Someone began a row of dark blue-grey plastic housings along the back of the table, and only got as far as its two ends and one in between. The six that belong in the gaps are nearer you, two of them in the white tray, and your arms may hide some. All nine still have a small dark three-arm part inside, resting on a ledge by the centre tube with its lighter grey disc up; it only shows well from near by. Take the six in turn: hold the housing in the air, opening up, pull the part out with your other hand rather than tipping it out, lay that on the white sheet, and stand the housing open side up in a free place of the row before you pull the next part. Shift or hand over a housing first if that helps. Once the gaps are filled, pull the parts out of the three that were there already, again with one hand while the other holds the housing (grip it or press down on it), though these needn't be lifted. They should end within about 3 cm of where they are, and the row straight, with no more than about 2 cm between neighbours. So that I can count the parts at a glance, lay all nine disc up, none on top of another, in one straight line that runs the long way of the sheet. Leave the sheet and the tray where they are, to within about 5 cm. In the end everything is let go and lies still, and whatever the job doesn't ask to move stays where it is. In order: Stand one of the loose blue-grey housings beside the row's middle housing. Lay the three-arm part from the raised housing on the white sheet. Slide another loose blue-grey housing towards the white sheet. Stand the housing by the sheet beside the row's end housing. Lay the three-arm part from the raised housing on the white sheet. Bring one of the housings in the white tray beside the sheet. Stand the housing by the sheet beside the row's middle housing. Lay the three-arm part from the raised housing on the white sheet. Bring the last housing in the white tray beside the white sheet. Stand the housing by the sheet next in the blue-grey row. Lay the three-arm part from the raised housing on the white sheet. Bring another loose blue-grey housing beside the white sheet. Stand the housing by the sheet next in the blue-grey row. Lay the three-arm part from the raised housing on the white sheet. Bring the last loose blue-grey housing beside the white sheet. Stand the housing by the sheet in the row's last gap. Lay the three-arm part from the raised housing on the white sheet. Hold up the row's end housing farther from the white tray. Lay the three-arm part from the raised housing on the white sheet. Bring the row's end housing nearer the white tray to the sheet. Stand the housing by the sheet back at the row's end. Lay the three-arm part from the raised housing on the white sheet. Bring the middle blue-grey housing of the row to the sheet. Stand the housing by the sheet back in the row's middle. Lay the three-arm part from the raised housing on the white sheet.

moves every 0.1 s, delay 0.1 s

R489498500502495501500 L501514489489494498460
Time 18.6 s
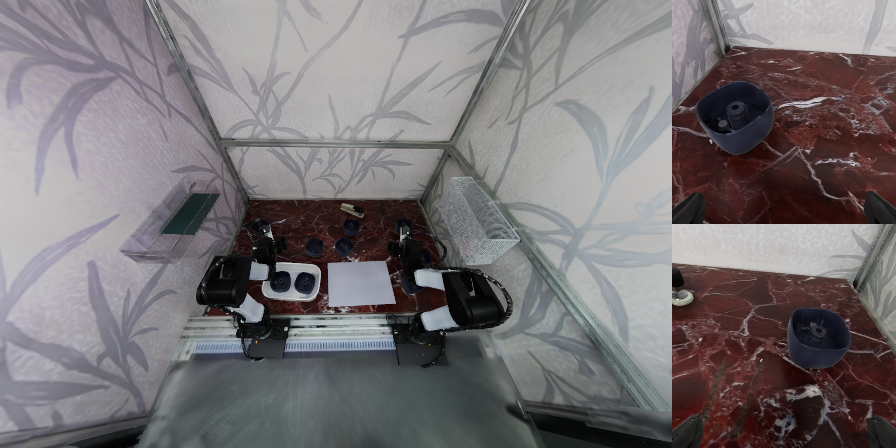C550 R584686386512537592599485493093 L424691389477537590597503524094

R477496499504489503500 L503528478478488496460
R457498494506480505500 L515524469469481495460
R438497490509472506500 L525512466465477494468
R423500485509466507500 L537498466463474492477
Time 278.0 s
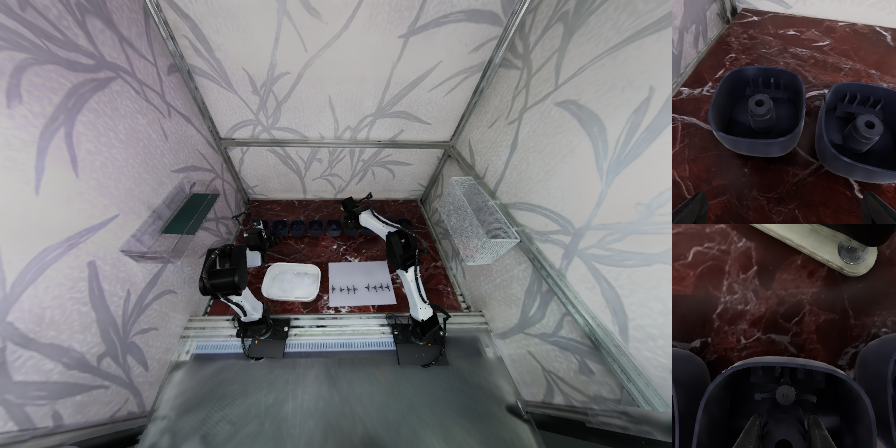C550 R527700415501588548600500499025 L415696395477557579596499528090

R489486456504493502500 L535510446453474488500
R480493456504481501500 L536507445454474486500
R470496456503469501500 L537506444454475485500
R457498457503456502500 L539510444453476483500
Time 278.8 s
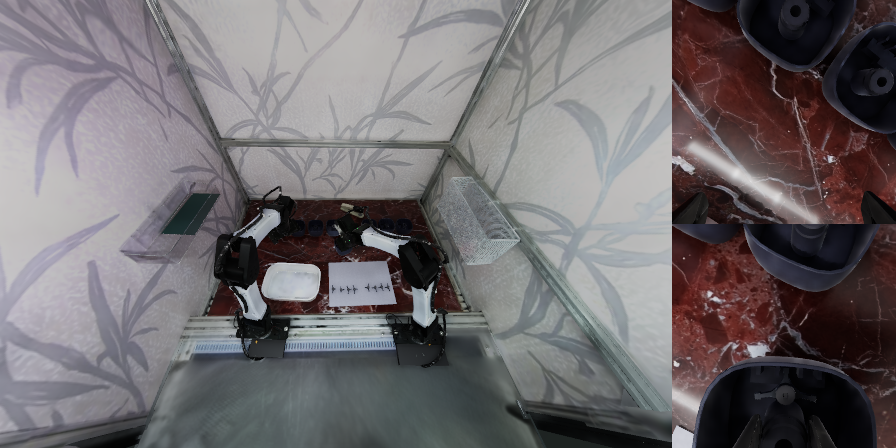C550 R512699384476589539585500553025 L445686387490597522579494561090

R480505487503482503500 L540502461465483480500
R489508493502491503500 L529505467471488485500
R494510496501496502500 L519507472477491490500
R495509497501498502500 L508509476483495495500
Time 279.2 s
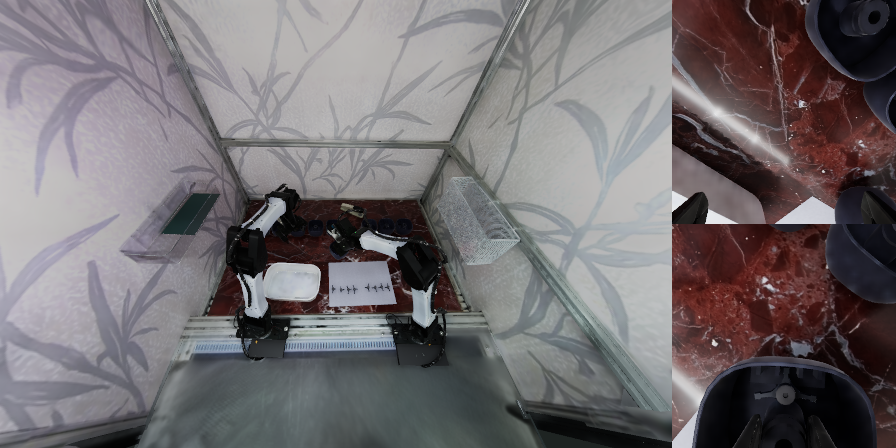C550 R508700381468588535574499567025 L457683385509600503569492572090

R496509497 L502510479486497499500
R496510496 L499511481488498501500
R496510496 L499511482488499501500
R496509496 L498511483489499501500
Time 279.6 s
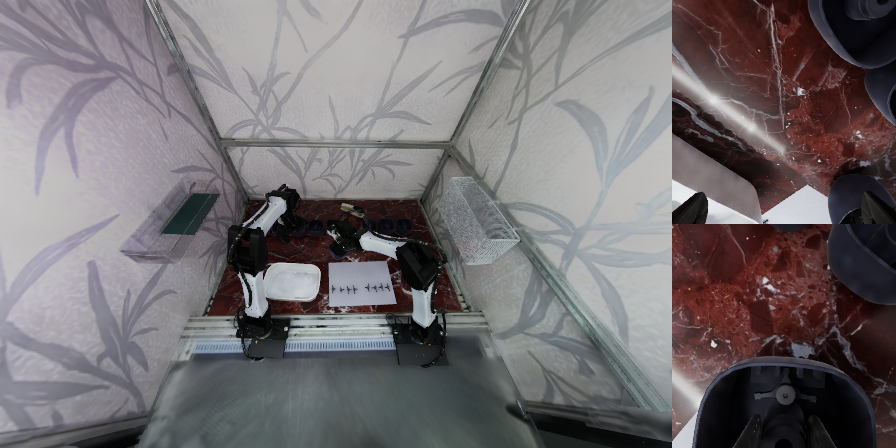C550 R507701381468587536574499568025 L458683384512599500567492574090

R497510496 L498511483489499501500
R497510495 L498511483489499501500
R497509495 L499510484490499501500
R497508496 L499507487492499501500
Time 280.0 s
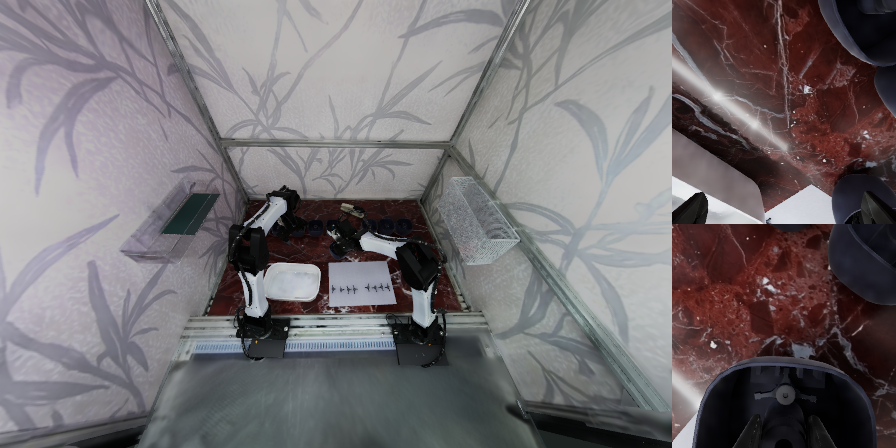C550 R507701381467587536574499568025 L458684383512599496567496574090

R497508496 L499503491495500501500
R497508496 L499501494
R497507496 L499500497
R497505497 L500500499
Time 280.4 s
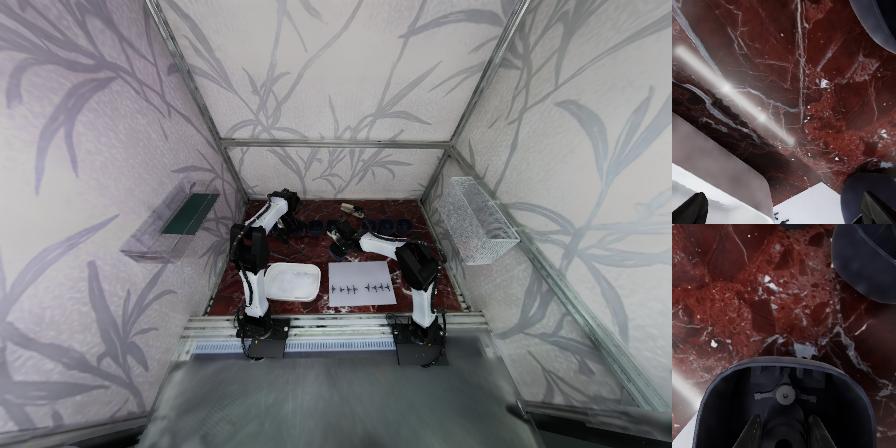C550 R507702380467587536573499568025 L458685380511599490566500575090

R498504499
R500503500
R501504499
R501504499
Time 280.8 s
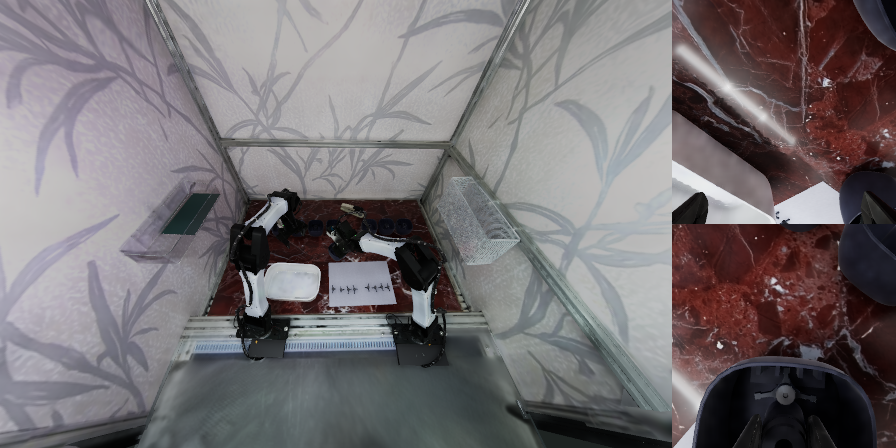C550 R506702380466587536573500569025 L458685380511599490566501575090

R502504499
R501503500
R501502500
hold
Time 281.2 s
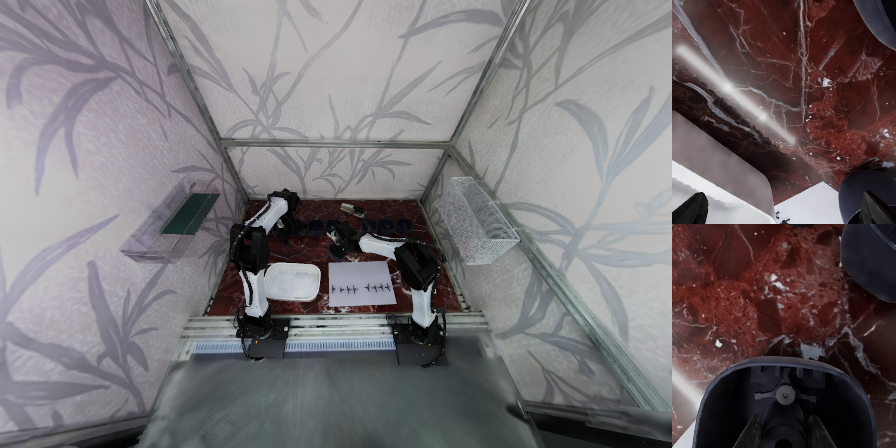C550 R506703380466587536573500569025 L458685380511599490566501575090

hold
hold
R500499500499500500514 L500500501500500500460
R501499500499500500513 L500500501500500500460
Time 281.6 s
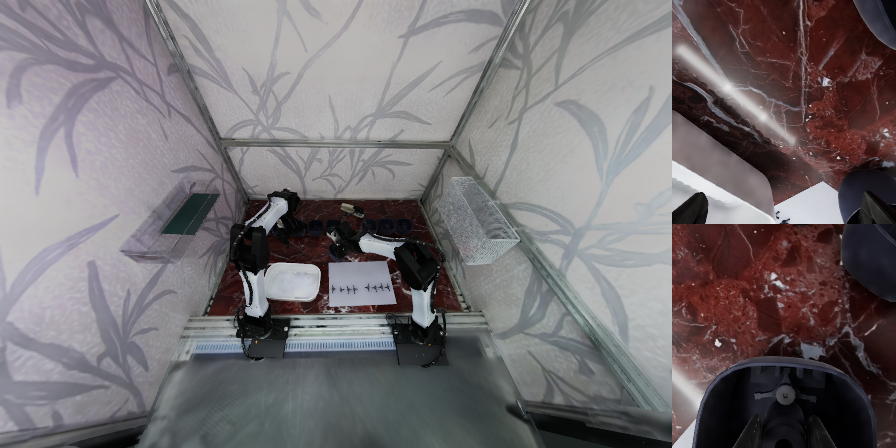C550 R506703380466587536573500569027 L458685380511599490566501575081

R501499500499500500509 L500500501500500500460
L500499501501500500471
R501494499 L500499501501500500481
R502489497499500499500 L500499501501500500495
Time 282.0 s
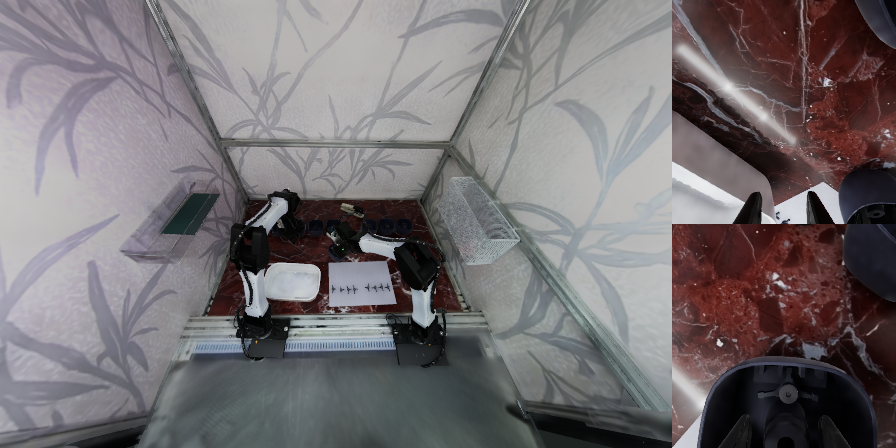C550 R506704379466587535572501569037 L458685380511599489566501575025

R499472501502500501500
R496454507506501505500
R493439511516502514500
R493429511524503521500
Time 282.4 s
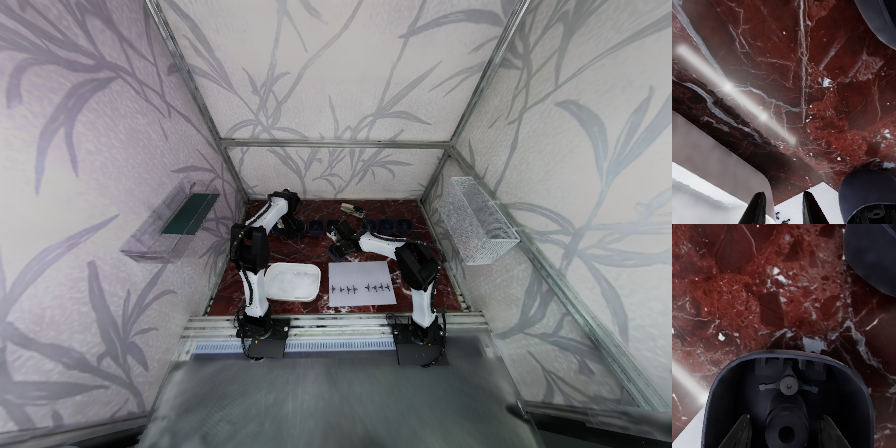C550 R507701379466588535572501569037 L458685380511599489566501575023

R501438502531505528500
R507451496535506532500
R513462488538507534500
R513458487541507537500
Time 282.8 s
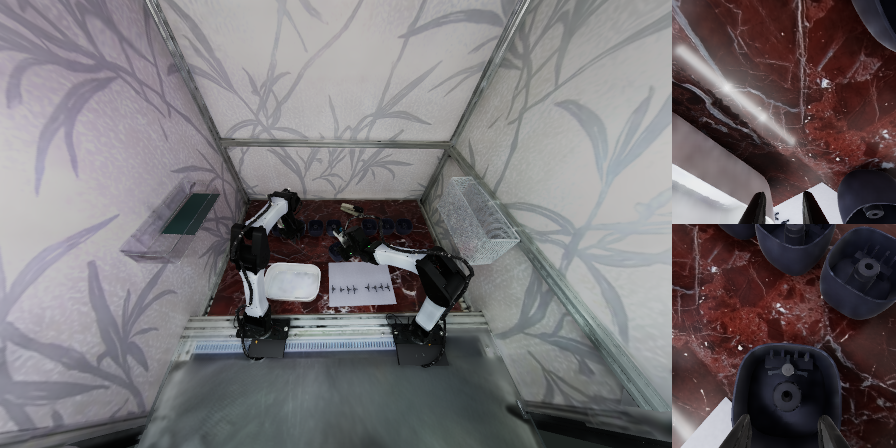C550 R511692374451570553574500568037 L458685380511599490566500575023

R512461487540507536500
R513464487538507534500
R513485487526506524500
R514510485514505513500
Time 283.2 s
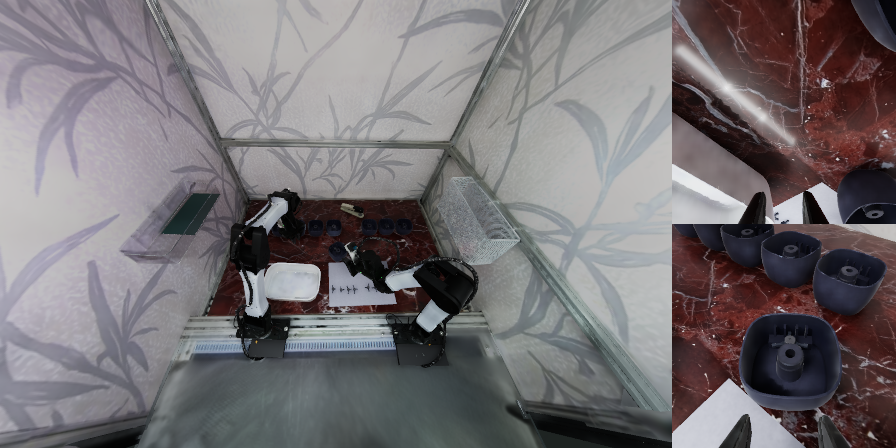C550 R517697365441544568575499566037 L458685380511599490566500575023

R509503493509504509500
R501481504510504510500
R496468510511504511500
R498474508508503509500
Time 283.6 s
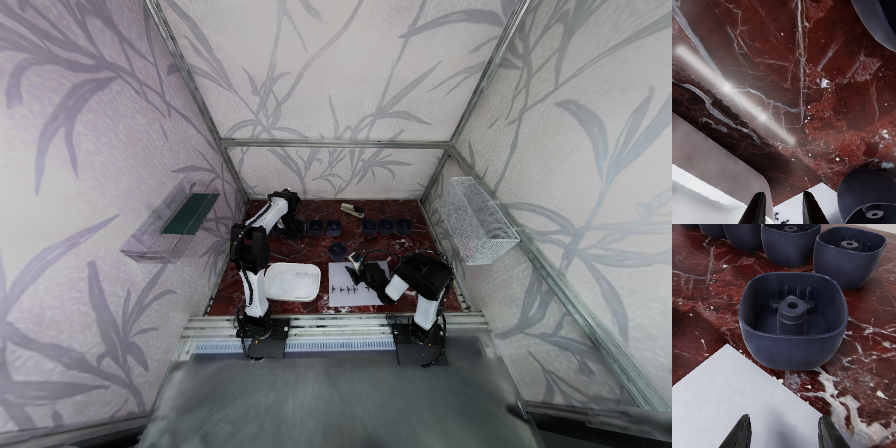C550 R520704361441539570576499565037 L458685380511599490566500575023

R499481506506503506500
R500484505505503505500
R501487504504503504500
R500491502502502503500
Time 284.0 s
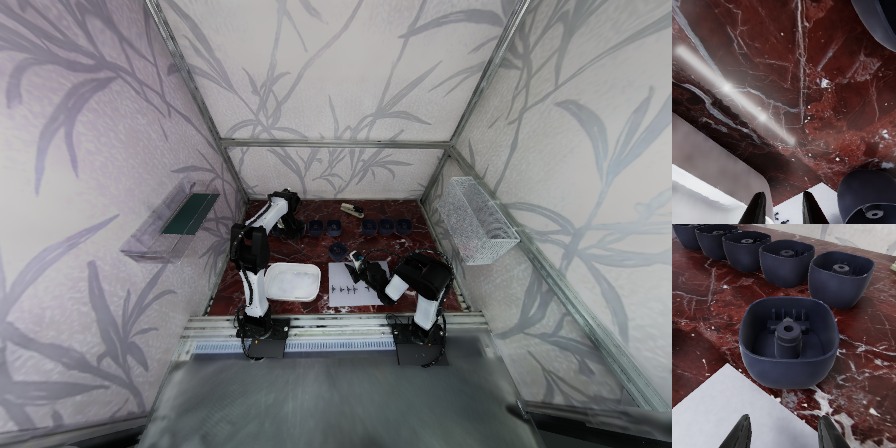C550 R520700362440534573577499564037 L458685380511599490566500575023

R500494500
R500496500
R501497500
hold
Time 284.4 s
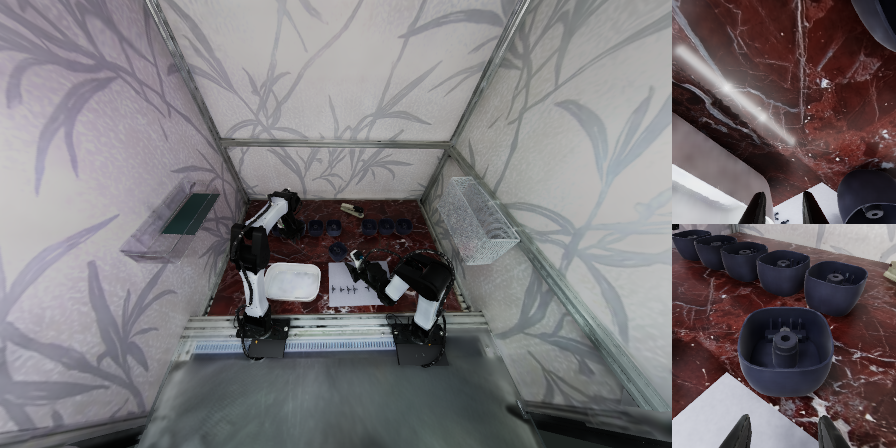C550 R520698363441531574578500562037 L458685380511599490566500575023

hold
R500502500
R500502500
hold
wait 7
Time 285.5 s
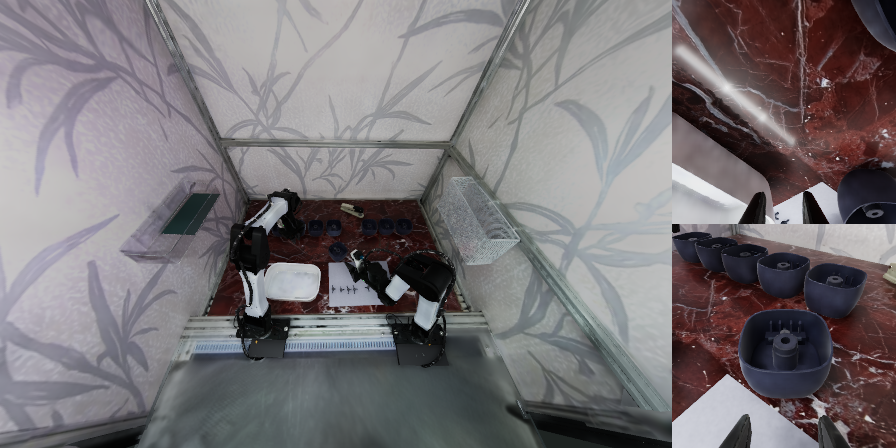C550 R520698363441531574578500562037 L458685380511599490566500575023

hold
hold
hold
R498501501500500500540 L510500499499498500500
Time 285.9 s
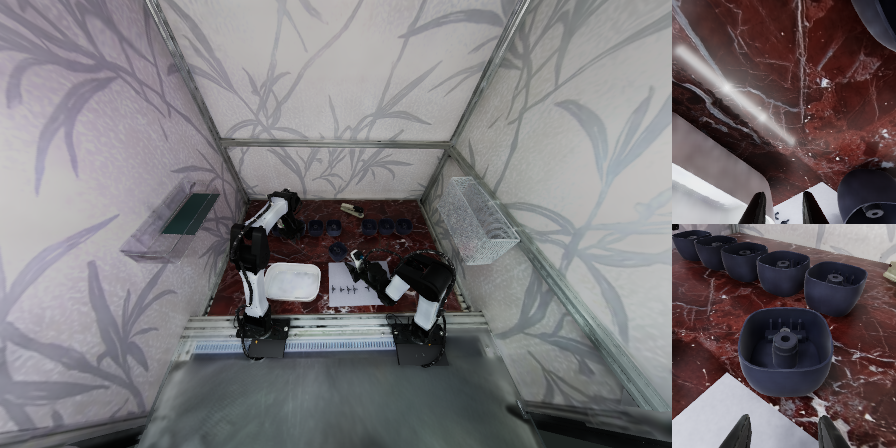C550 R520698363441531574578500562037 L458685380511599490566500575023

R497501503500500500540 L520500498499496500500
R494503508500501500537 L543500497499495500500
R491504512500501500517 L560500498498495500500
R488508518500502500509 L571500500499496500500
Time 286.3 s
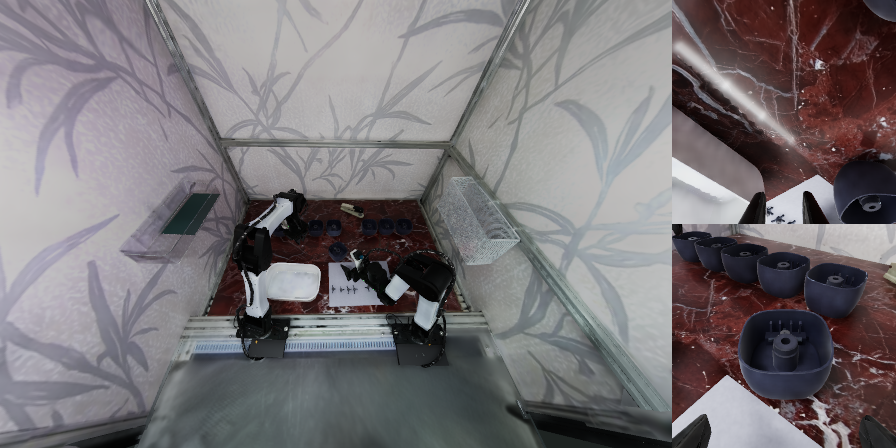C550 R519698363441531574578500562088 L466685378510599490566500575023

R488513521 L573506501497496500500
R487516522 L555511500496496501500
R485515522 L538512501496497502500
R486513522499502499500 L517510502497497502500
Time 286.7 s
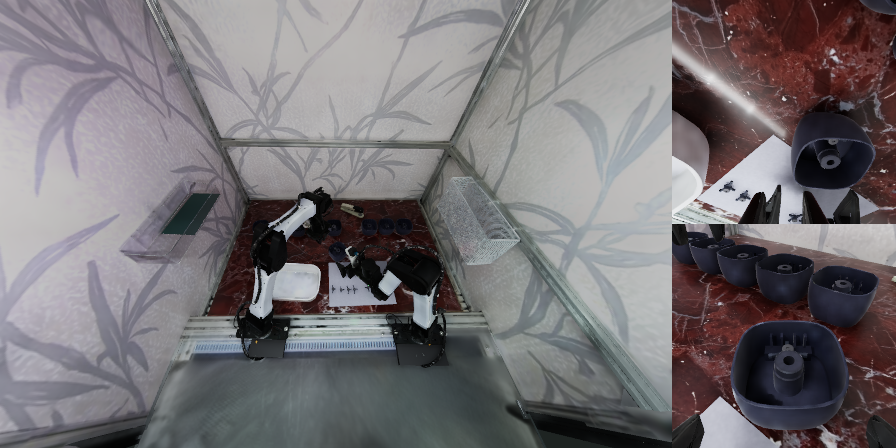C550 R514701369441530574578500562093 L490683378512599492568498573023

R487511522 L505508504498497502500
R489510521 L499508504497498502500
R491510520 L499509503497498502500
R494510516 L499509504498499502500
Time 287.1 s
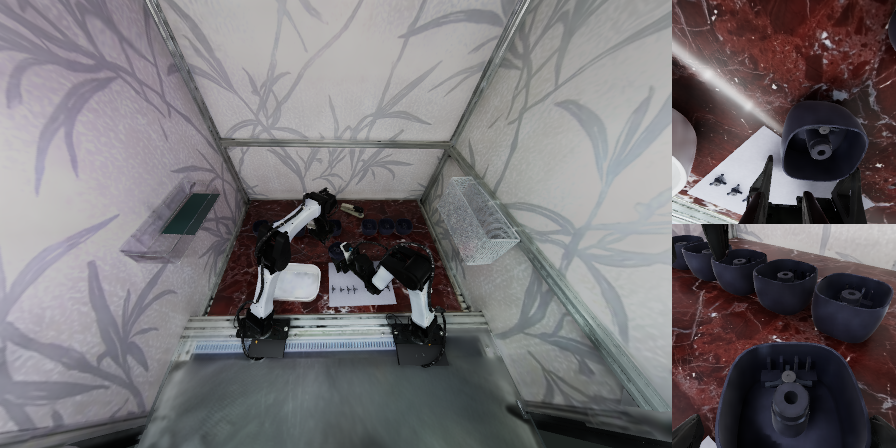C550 R509701375441529575578500562093 L493683378512599492568498573023

R496509512 L499510503497499502500
R499509507 L499510503497499502500
R501509505 L499509503
R502509504 L498506502
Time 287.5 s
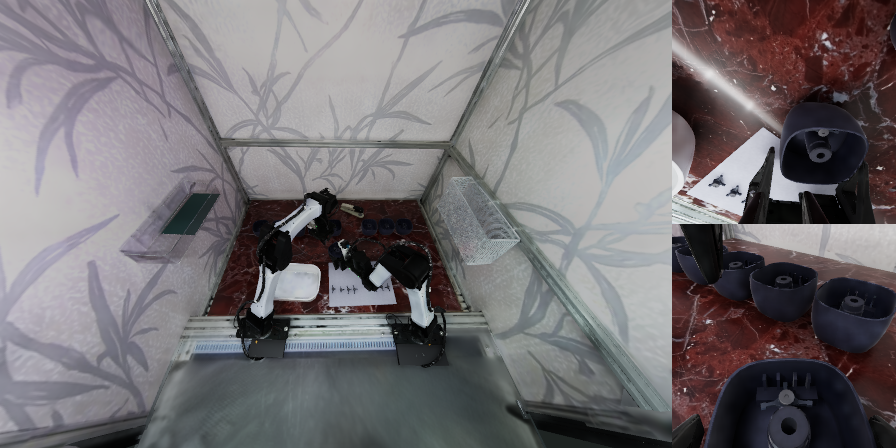C550 R507701378441530575579500562093 L493685378511599490568500574023

R502509504 L498501501
R501507504 L498498502
R501507504 L499499501
R501506503
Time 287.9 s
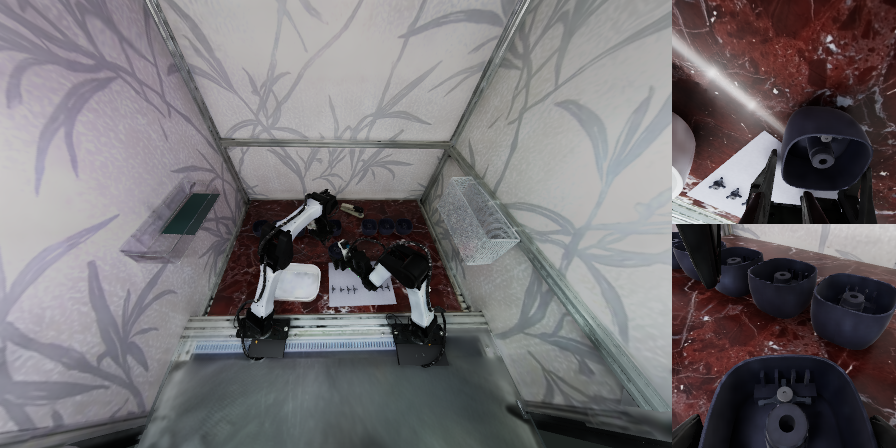C550 R507702378442531575579500561093 L493685378511599489567501574023

R501504502
hold
hold
hold
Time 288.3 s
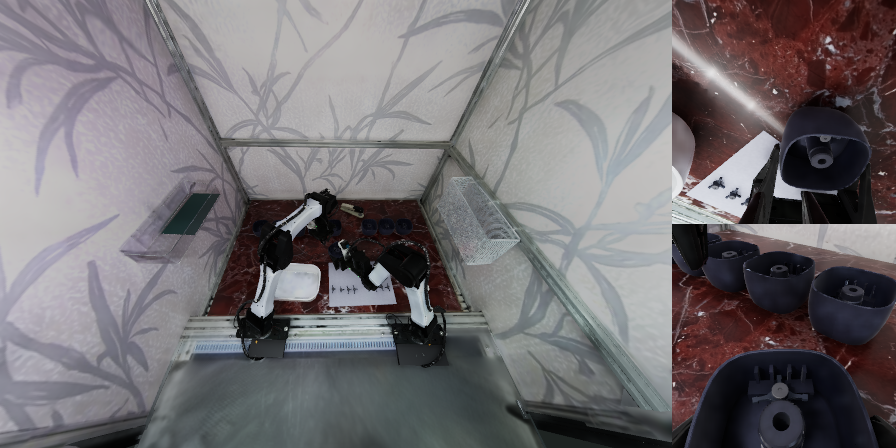C550 R507704379442532575579499561093 L493685378511599489567501574023

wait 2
R500499500501500501494
R500499500501500501494
R500499500501500501487
R499497500501500501487
R499496500501500501487
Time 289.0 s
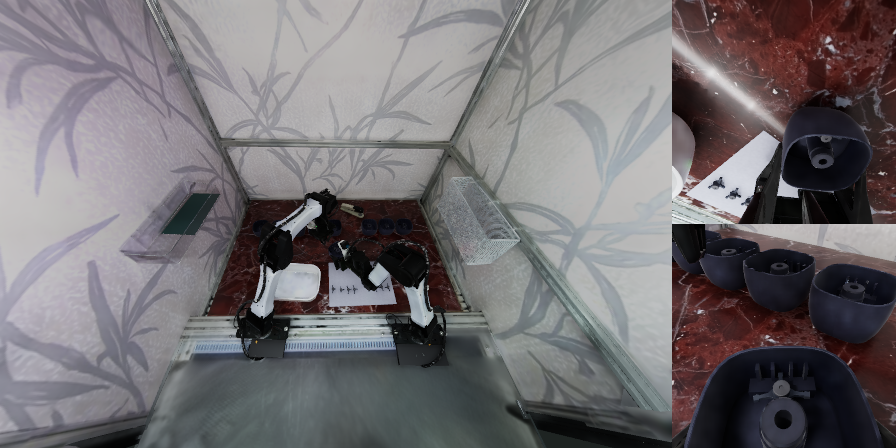C550 R507705379442532575579499561084 L493685378511599489567501574023

R500496500501500501494
R499496500501500501494
R498493499501499501494 L505499500500499500500
R497489497501497501504 L511499500499498501500
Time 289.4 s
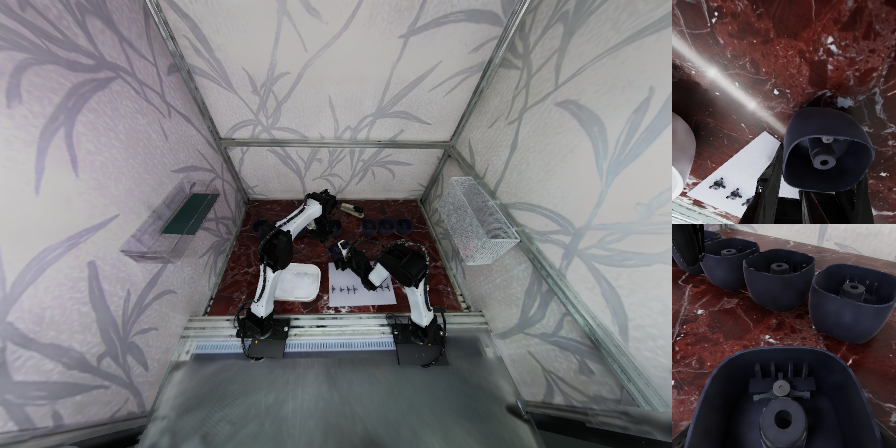C550 R507705379442532575579499561084 L493686378511599489567501574023

R496483492500492500500 L520499501
R495478487500488500500 L528499502
R498473483500485500500 L527501499500501500500
R500475480499482499500 L521501497
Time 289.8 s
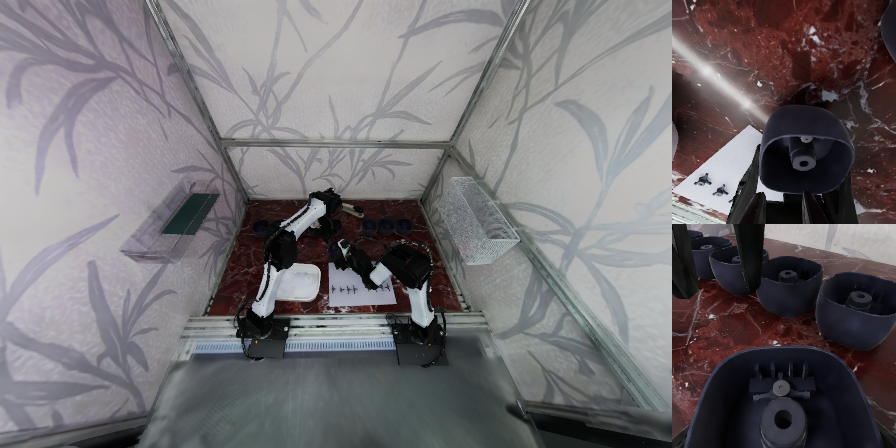C550 R506701378438531572576501565084 L498685380511599490566500575023

R502482483499485498500 L512500496
R502487486499489498500 L509499497
R501494489499493498500 L506500497
R501498491499496498500 L505500496
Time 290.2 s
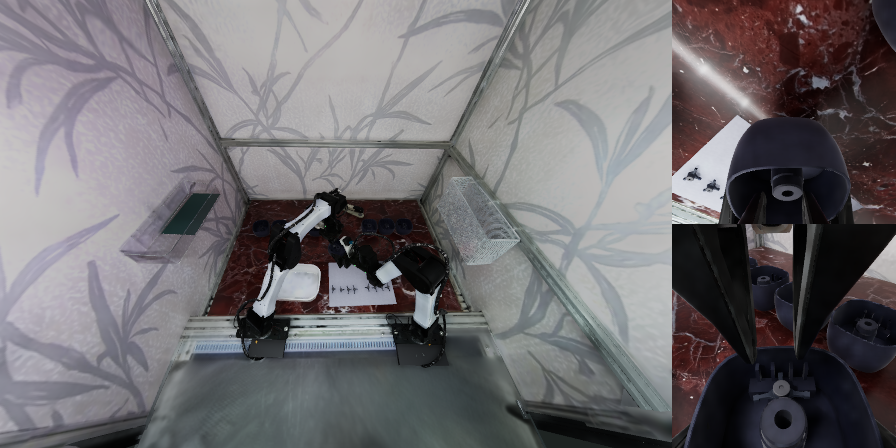C550 R507694376430529565568501573084 L502685379511599490566500575023

R502499493500497498500 L504500497
R503498494 L504500497
R502498494 L504500498
R502497495 L503500498
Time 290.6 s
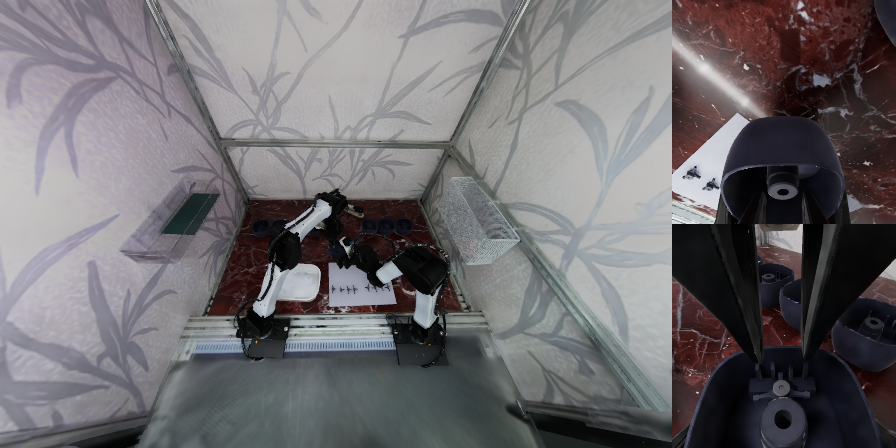C550 R507694375429530564567501574084 L503685379511599490566500575023

R502497495 L503500498
R501497496 L502500498
R501498497
hold
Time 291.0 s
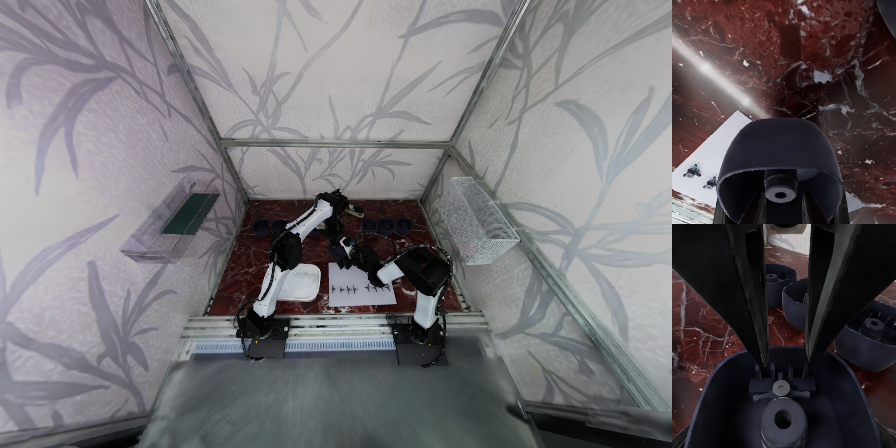C550 R507693374428530563566500575084 L503685378511599490566501575023

hold
hold
hold
hold
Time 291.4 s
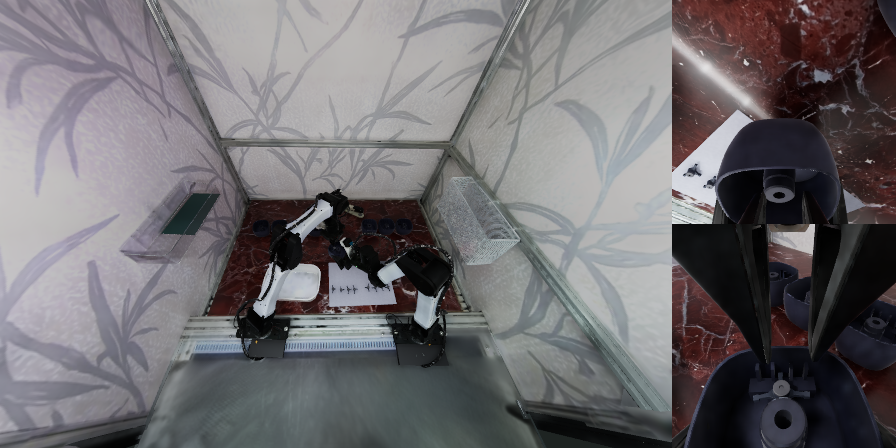C550 R507693374428531563566500575084 L503685378511599489566501575023

hold
L502500501501499499500
L503500502502498498500
L503505500502496498500
L503509498502495498500
L502508496502496498500
L503501499504497497500
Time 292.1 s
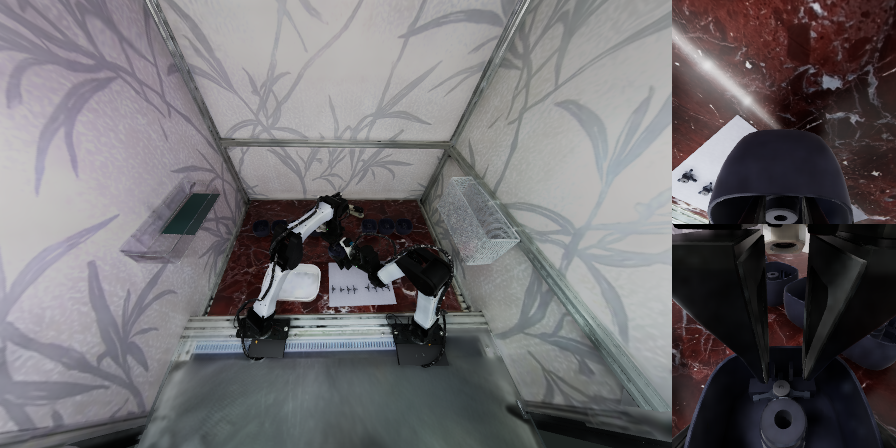C550 R507693374428531563566500575084 L503691377509599487564504577023

L503496501505499496500
R499498501 L501495503505499497500
R499498501 L500495503504499497500
R499497501 L499495502504499498500
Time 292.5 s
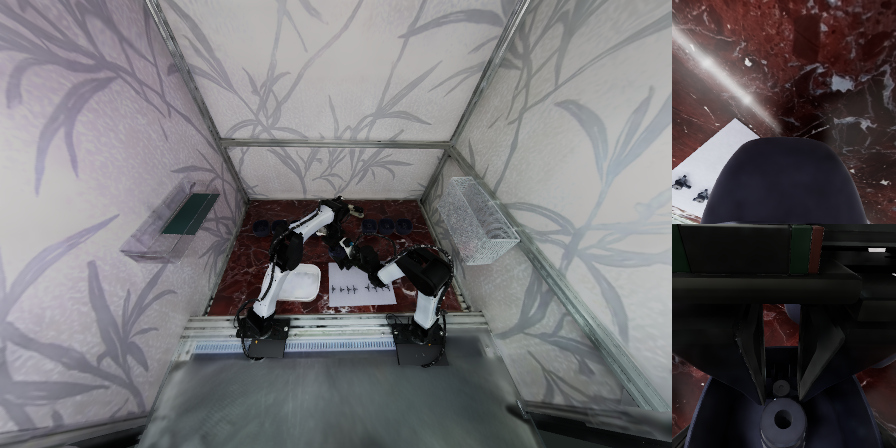C550 R507694373429532562566500575084 L504694376510599487563504578023

R499497501 L497494502504499498500
R499496502 L497493501503499499500
R499495502 L497492502503499499500
R499495502 L497491502503500499500
